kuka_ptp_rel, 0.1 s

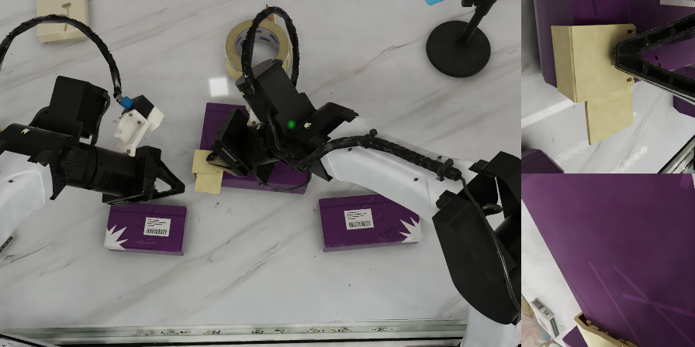R joints 41 112 75 -16 -26 78, 316 67 73, 11 68 -72, -42 -63 -65, 0. L joints -15 86 54 -41 42 -16, 260 121 101, 3 -70 -72, -11 -72 69, 5. Camera -1 5 851, 35 -1 -94, -2 -100 0

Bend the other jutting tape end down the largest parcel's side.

L: PTP_REL {A1 -2.37, A2 -2.06, A3 -1.42, A4 1.60, A5 -2.70, A6 -2.68}
L: GRIP(2.3)
